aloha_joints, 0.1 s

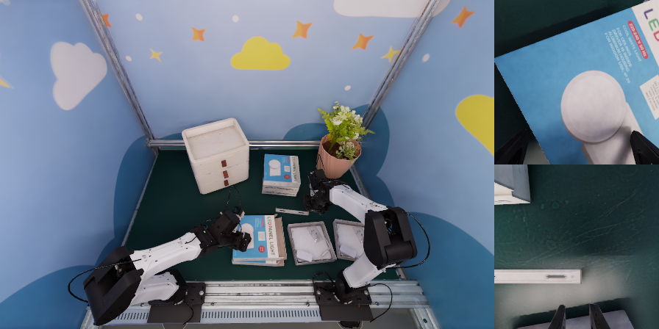R joints 12 95 61 -44 3 19, 325 -246 65, 23 -1 -97, -12 -99 -2, 22. L joints -49 69 32 -17 1 -26, 194 79 74, 38 -45 -81, -45 -85 27, 92. Camera -127 59 897, 65 -1 -76, 0 -100 1
[-0.847, 1.197, 0.557, -0.293, 0.026, -0.461, 0.99, 0.207, 1.649, 1.071, -0.767, 0.052, 0.325, 0.23]

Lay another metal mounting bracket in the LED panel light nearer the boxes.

[-0.849, 1.217, 0.533, -0.354, 0.009, -0.451, 1.00, 0.210, 1.647, 1.049, -0.736, 0.084, 0.328, 0.24]
